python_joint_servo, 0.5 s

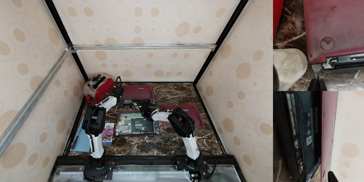R joints 45 125 74 14 39 -66, 455 -5 65, 88 -2 -47, 47 0 88, 32. L joints -14 113 78 -29 -12 0, 455 227 59, 46 10 -88, -15 -97 -19, 5. Camera -105 66 907, 63 0 -77, 0 -100 0
right.servo_j([0.785, 2.176, 1.291, 0.238, 0.681, -1.144])
right.gripper.move(0.032)
left.servo_j([-0.236, 1.971, 1.356, -0.508, -0.213, 0.001])
left.gripper.move(0.005)

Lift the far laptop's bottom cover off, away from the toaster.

right.gripper.move(0.034)
left.servo_j([-0.261, 2.025, 1.427, -0.606, -0.212, -0.085])
left.gripper.move(0.000)
